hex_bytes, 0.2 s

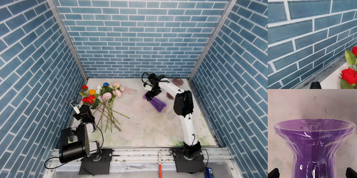R 172 793 586, -9 99 8, 76 2 65, 92. L -425 720 427, -79 17 59, 59 -1 80, 0. Camera 876, 1 76 65, 100 -1 0

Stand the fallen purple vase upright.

7FC80287F8027F27FF000800800800800800800FFF
